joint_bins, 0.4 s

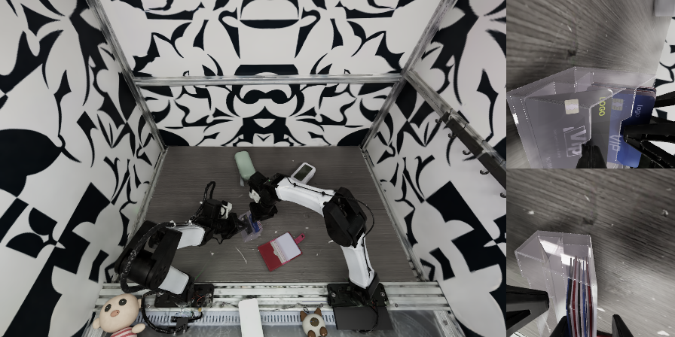R joints 46 122 96 -56 -15 27, 272 44 61, -10 28 -96, 33 -90 -29, 30. L joints -19 86 24 16 38 -55, 248 99 47, 26 -76 -59, 20 -55 81, 0. Camera -122 64 896, 62 0 -78, 0 -100 0

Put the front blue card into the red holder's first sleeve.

128 130 131 126 129 127 58 128 128 128 128 128 128 0
